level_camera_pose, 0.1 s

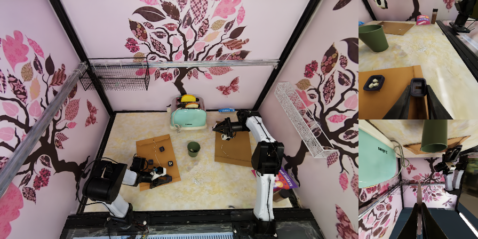R 205 697 527, -98 20 4, -4 -1 -100, 9. L -74 873 304, 92 40 6, 7 -1 -100, 30. Camera 907, 0 76 65, 100 0 0
R551674382402520504496499400009 L482718326592540506507499400030

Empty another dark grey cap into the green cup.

R551674382402520504496499400000 L481720327590543508509500400019
